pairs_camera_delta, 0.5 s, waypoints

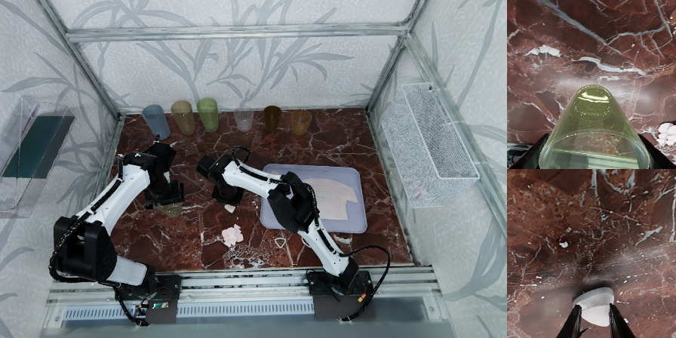R -84 123 1013, 2 52 85, 97 20 -14, 26. L -277 115 913, 1 52 85, 97 -21 11, 72. Camera 963, -1 -51 -86

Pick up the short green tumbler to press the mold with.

R: position x=+2 y=+3 z=+2 rotation rx=-0.3 ry=+0.4 rz=-0.2 grip=-11 | L: position x=+0 y=+0 z=+0 grip=-20
